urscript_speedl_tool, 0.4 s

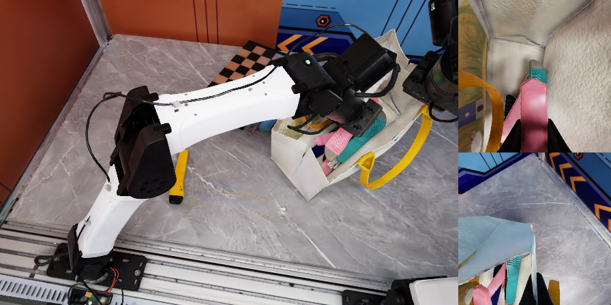R 369 406 397, 39 79 48, 73 5 -68, 4. L 261 475 410, 61 70 38, 61 -11 -78, 27. Camera 687, 0 83 56, 100 0 0

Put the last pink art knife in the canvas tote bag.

speedl(in_tool([0.000, 0.000, 0.000, 0.00, 0.00, 0.00]), a=5) # right
rq_move(255) # right
speedl(in_tool([-0.036, -0.004, 0.076, -0.01, -0.02, 0.09]), a=5) # left
rq_move(255) # left
